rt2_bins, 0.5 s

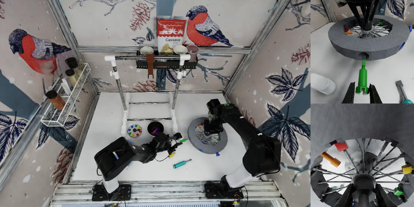R 298 -260 130, 2 1 -100, -16 -99 -1, 32. L 248 -80 103, 34 -87 -35, -94 -34 -7, 19. Camera -93 87 894, 63 -2 -77, -1 -100 1

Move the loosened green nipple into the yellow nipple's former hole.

0 127 126 128 126 128 129 255 128 128 129 128 128 128 255
